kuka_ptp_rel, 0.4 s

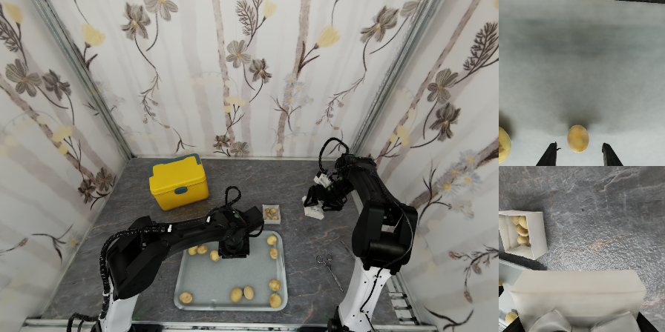R joints -10 118 101 -76 -25 -11, 391 -296 116, 2 43 -90, 0 -90 -43, 72. L joints -51 120 87 -57 2 -56, 239 -2 28, -2 0 -100, 6 -100 0, 35. Camera -44 -50 803, 68 0 -73, 1 -100 1

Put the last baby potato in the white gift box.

R: GRIP(69.2)
L: PTP_REL {A1 0.01, A2 -0.39, A3 -0.57, A4 0.54, A5 -0.04, A6 0.07}
L: GRIP(26.2)
